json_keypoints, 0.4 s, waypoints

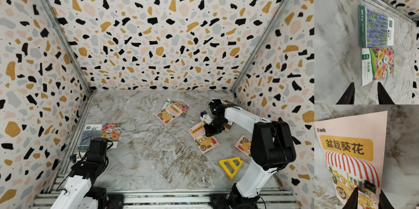R 333 -264 52, 0 4 -100, 35 -94 -4, 29. L 217 347 92, 58 34 -74, 79 1 62, 34. Camera -55 61 795, 64 -2 -77, -1 -100 1
{"right": {"points": [332.7, -269.3, 171.6, 324.8, -241.6, 52.6, 341.7, -287.3, 50.8]}, "left": {"points": [147.1, 306.2, 180.8, 237.6, 347.2, 108.4, 195.6, 346.8, 75.3]}}

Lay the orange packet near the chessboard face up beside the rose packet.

{"right": {"points": [325.9, -254.9, 212.7, 321.3, -243.8, 92.8, 328.2, -262.6, 92.5]}, "left": {"points": [147.1, 306.2, 180.8, 238.0, 347.2, 108.7, 195.3, 346.8, 75.1]}}
